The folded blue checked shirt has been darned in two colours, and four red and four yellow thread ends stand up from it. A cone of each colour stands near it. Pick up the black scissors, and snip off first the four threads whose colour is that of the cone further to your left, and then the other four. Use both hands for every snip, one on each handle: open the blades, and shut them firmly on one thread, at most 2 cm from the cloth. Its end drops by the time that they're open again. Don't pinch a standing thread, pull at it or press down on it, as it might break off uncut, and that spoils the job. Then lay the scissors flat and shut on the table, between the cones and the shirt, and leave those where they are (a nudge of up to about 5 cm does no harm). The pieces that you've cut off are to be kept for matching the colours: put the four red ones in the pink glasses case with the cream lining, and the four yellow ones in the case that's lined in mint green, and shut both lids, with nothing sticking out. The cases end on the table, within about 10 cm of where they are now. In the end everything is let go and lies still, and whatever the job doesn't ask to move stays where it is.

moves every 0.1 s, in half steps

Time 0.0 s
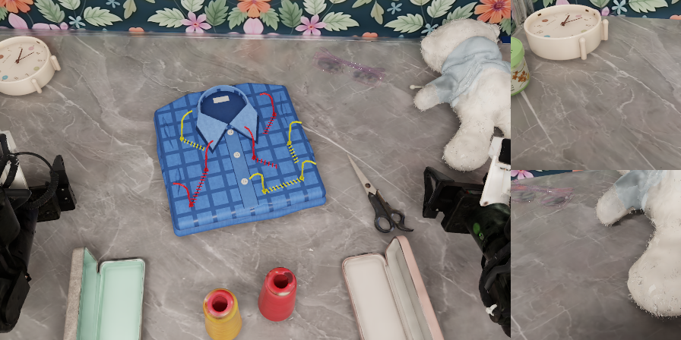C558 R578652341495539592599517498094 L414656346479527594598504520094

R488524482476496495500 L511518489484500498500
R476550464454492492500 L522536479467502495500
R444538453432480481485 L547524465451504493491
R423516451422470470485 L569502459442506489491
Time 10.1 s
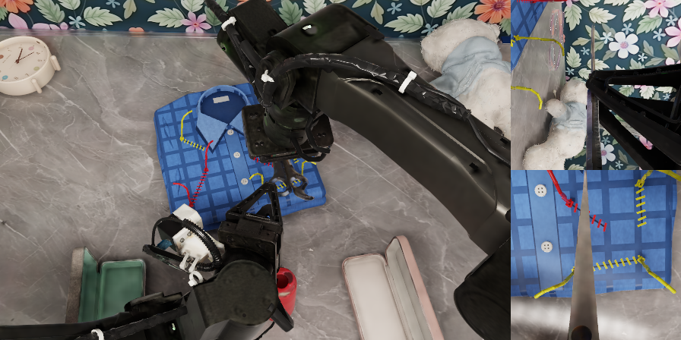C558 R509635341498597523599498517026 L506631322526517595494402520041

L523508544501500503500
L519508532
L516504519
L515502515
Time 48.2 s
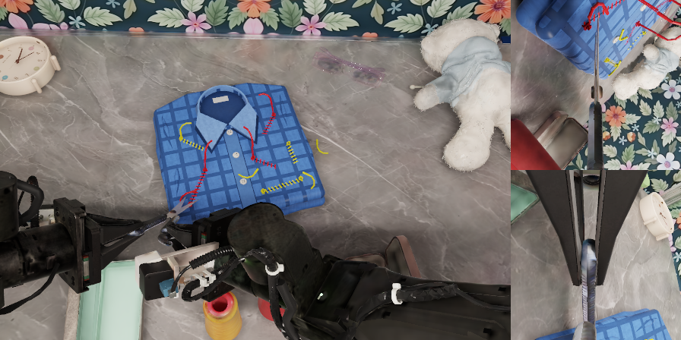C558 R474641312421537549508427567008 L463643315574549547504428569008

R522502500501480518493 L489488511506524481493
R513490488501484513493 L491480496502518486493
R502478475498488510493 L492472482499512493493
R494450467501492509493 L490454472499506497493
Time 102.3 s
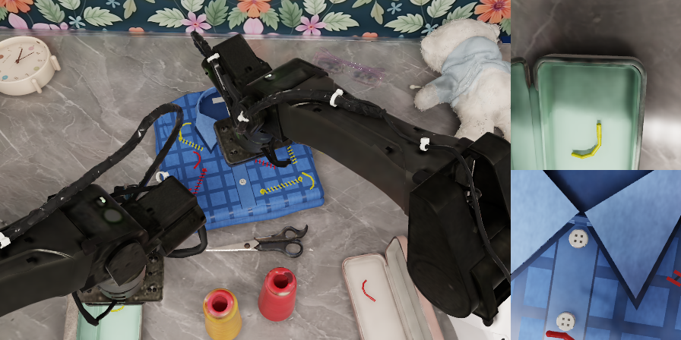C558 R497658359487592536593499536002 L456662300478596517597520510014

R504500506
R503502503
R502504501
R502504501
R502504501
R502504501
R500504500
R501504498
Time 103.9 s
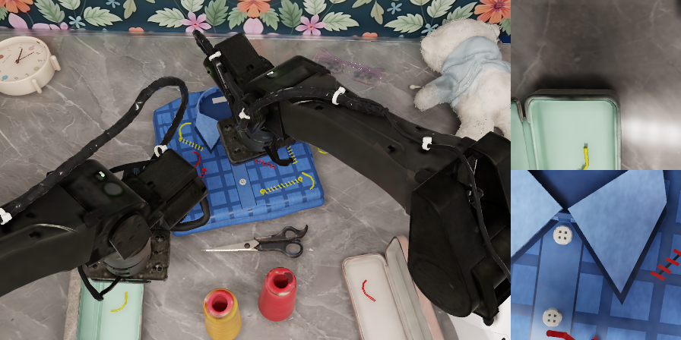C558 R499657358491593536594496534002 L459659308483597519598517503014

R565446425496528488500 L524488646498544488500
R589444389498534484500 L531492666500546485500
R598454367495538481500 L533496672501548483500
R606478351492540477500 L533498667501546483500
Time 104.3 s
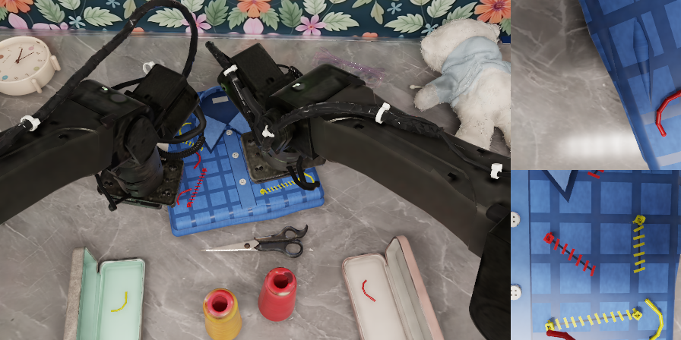C558 R509649346500593537597491522002 L462657332492597521599511488014

R609494350490542477500 L530498659498544484500
R609512356492544477500 L524500646497538486500
R605524359494544478500 L520500631496532488500
R602544367494544478500 L510502597497522490500
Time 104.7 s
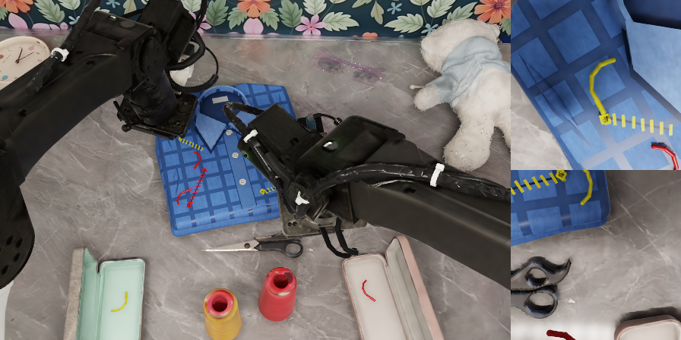C558 R526649321517593532598481503002 L467656363504597525596503472014

R600562368494542478500 L507504572500514494500
R591572384492536477500 L500506530497508497500
R581572397492530477500 L499508508496506498500
R561554425495520481500 L497510497494504498500
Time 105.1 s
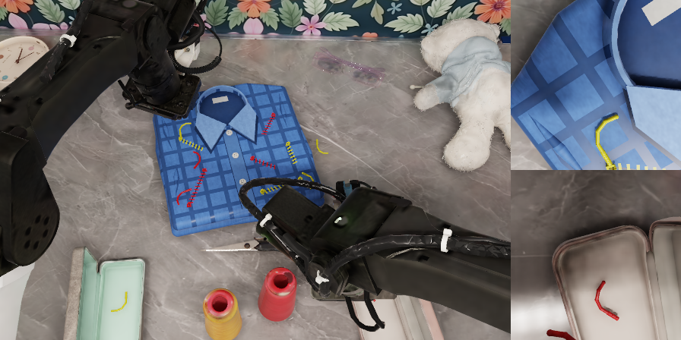C558 R538660303531592523595471491002 L468656370507596526595502468014

R549538444496512483500 L494512498
R533518468500508489500 L496510500
R523508481500506494500 L496510500
R520502489500504494500 L495510502
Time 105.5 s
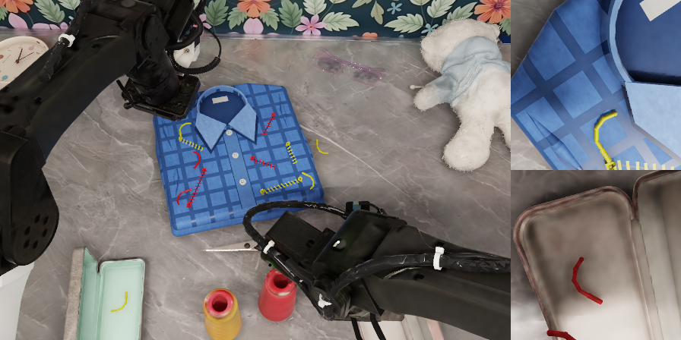C558 R541663299534592521594468488002 L468656369508597525595501467014

R518502488500502494500 L497510501
R521502487499502493500 L498508499
R521502487499502493500 L500506500
R518502488499502493500
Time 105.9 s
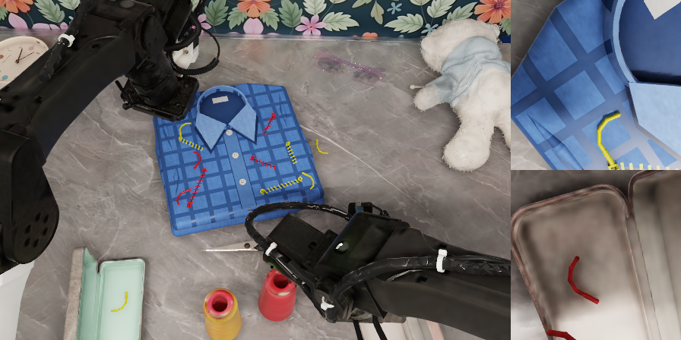C558 R541663299534592521594468487002 L467657369508597524594500467014

R515502491499500493500
R509500493
R507500494
R503500497
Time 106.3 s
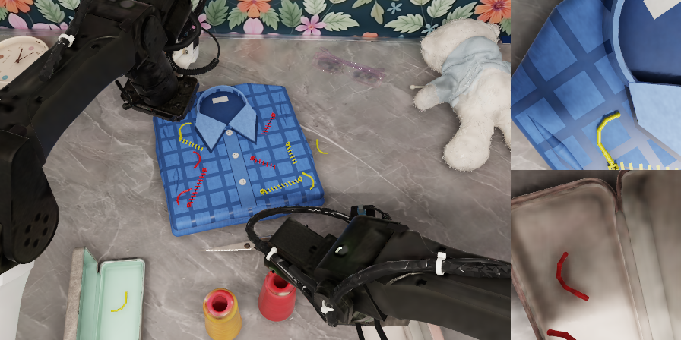C558 R543663298536591521593466487002 L467657369508597524594500467014

hold
hold
hold
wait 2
L502506505502500501505
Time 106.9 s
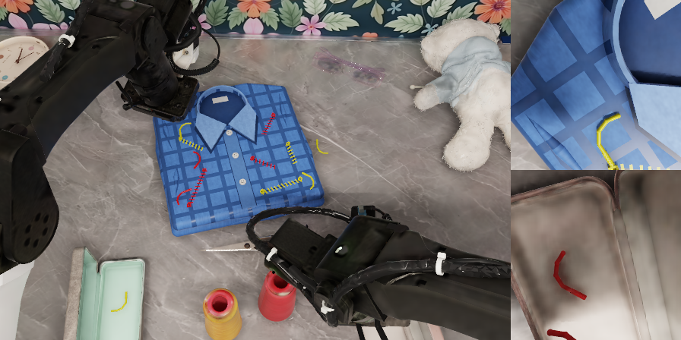C558 R543663297537591521593465487002 L467657369508597524594500467015

L502510512504500502505
L503524519504500500506
L504538523
R500504504 L502546516
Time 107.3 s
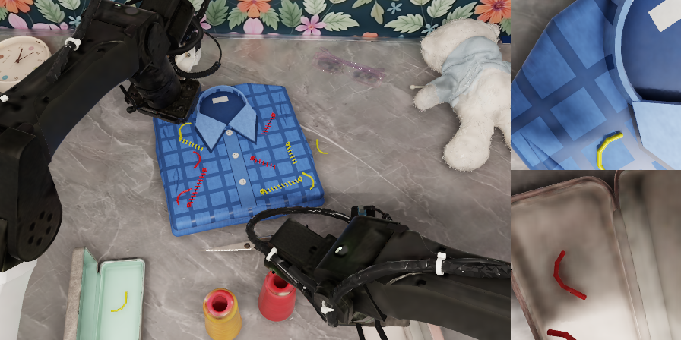C558 R543663297537591521593465487002 L468661371509596525594500467021

R501508509501500503500 L500548511
R503518514503496503500 L497536503499500502500
R501526518505494504500 L498522504
R506530518503494503500 L500508504
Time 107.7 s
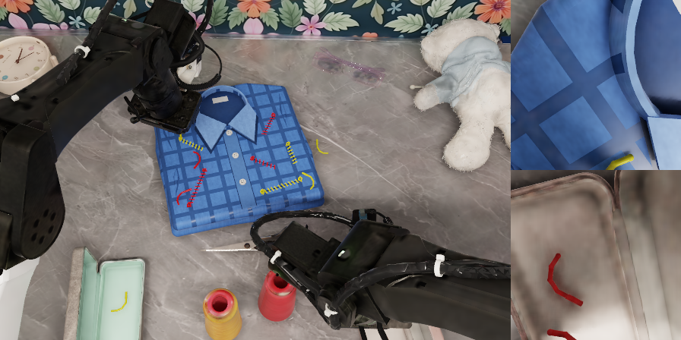C558 R544666297537591521593465489002 L467666371508597523594500467021

R507530520503496503500 L498508506
R507524516 L498508506
R506520511502498501500 L500508504
R501512509 L498508504
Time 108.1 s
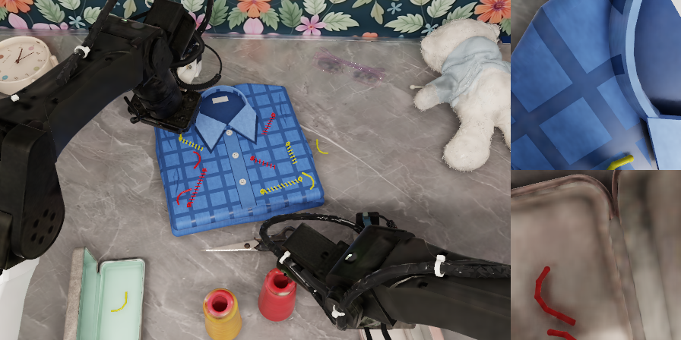C558 R546669298537591522593465489002 L467666371508597524594500467021

R498508510 L498508504
R498506510502500501514 L498508504502500501495
R499506508502500501513 L498508504502500501495
R499506508502500501507 L498508504502500501495
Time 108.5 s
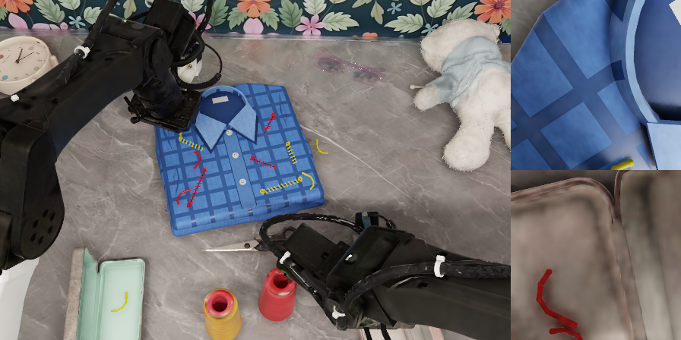C558 R546669298536590522593465490014 L468666371508597525594500467017

R499506508 L498508499499500502495
R500506506 L498508499499500502495
R500504504 L497508497497500501495
L497508497497500501495
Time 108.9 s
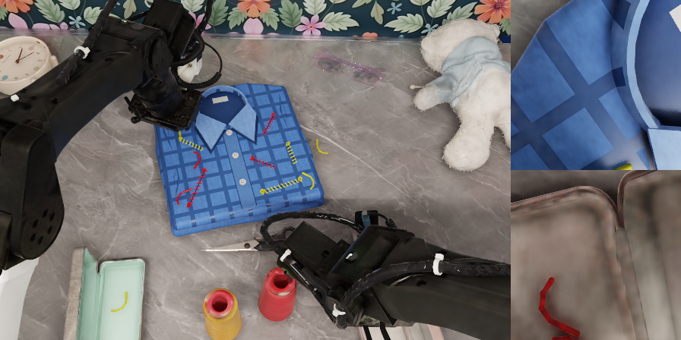C558 R546670299536590523593466489014 L468666372509596526595500467009

L498508495497500503495
L499508493497500503495
L501508492
L503508493
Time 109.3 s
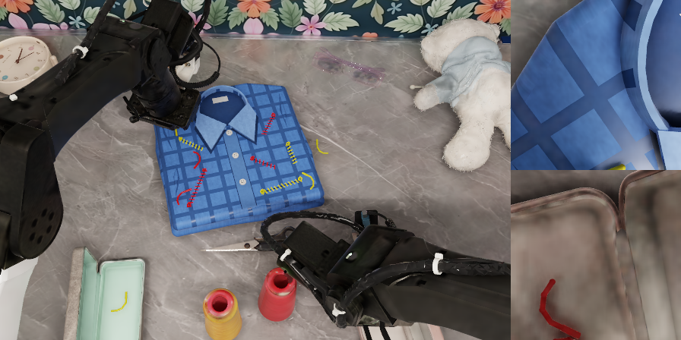C558 R546670299536590523593466489014 L467666372508596526595501468002

L500508494
L499508493
R501490492497500497500 L497506492
R502482484494500493500 L492504493
R490458492493494495500 L487498490495502502500
R477436504496488500500 L481492488493502501500
R454416544497474507500 L479478487493502501500
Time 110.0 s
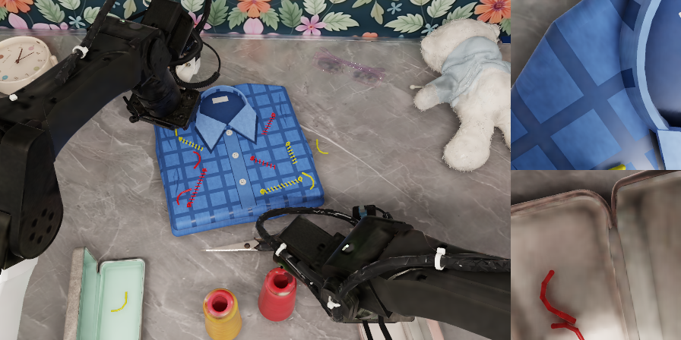C558 R544665300537590522593464493014 L467666372508596526594501467002

R445406570495460511500 L475464483490500503500
R434402603497450518500 L477444486495498502500
R429410620495446522500 L485426500504496502500
R412436624494446521500 L489422489514490502500
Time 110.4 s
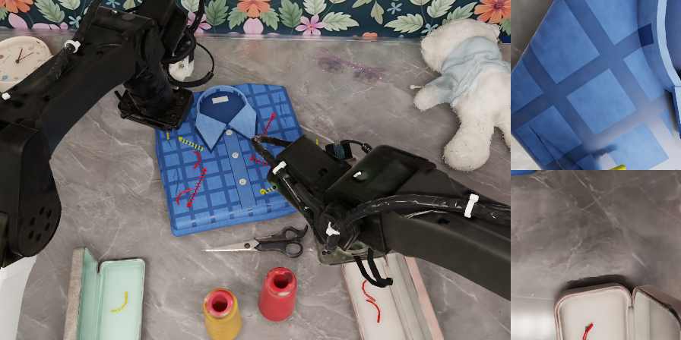C558 R536651316525592530596471507014 L464664369506598519594501467002

R393452623495444524500 L490424472517482505500
R372474616495444524500 L482436423517472511500
R359482613496444526500 L481430399524464514500
R352488614497446529500 L480436369525460517500
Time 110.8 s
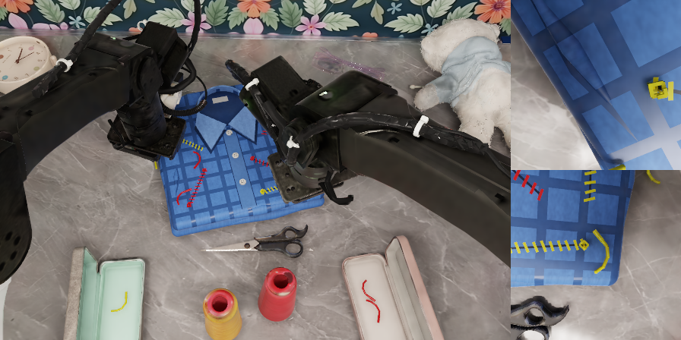C558 R518646339509594532592480533014 L460665351495599515597509476001

R348488613499446530500 L479446362525458517500
R346498597500448530500 L476460365525454517500
R344508574500450530500 L476472365525452519500
R352522539501454529500 L475478360521454517500
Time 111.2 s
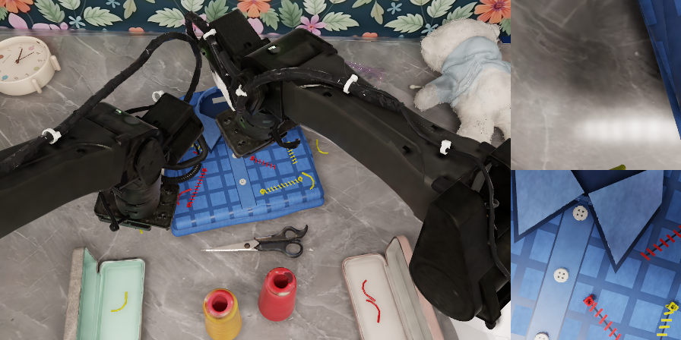C558 R497649357491594534585490552014 L457665323479597514597522491001

R359530518504458528500 L474480353518454518500
R386530492502466522500 L474480364517462516500
R407520484501474520500 L477480378515468515500
R435500491501484518500 L482480417513480510500
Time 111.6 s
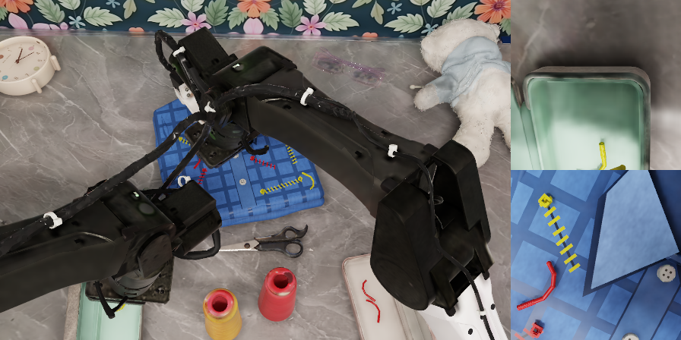C558 R485656356483594531577494563014 L455667298468594512595532502001

R455490499502490516500 L487478447512488507500
R464488503503494514500 L491476481514490503500
R467488502503494514500 L490474498513492501500
R468488500501494513500 L491472507513494499500
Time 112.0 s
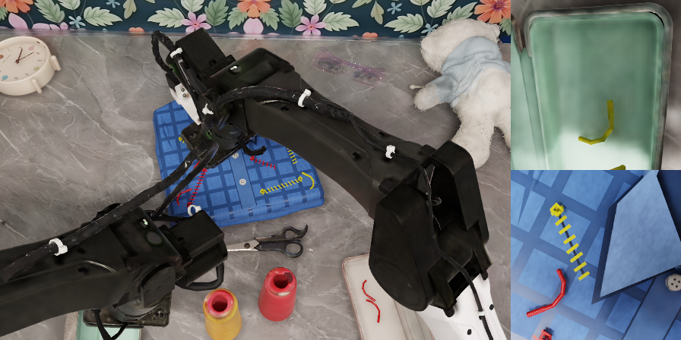C558 R484656357481593531577495564014 L455668293465593512594535505001

R468490498502494512500 L493472508512496498500
R473492498501494509500 L493472508512496498500
R479492498501496507500 L494472508512498498500
R485494500500498504500 L495474507511498500500
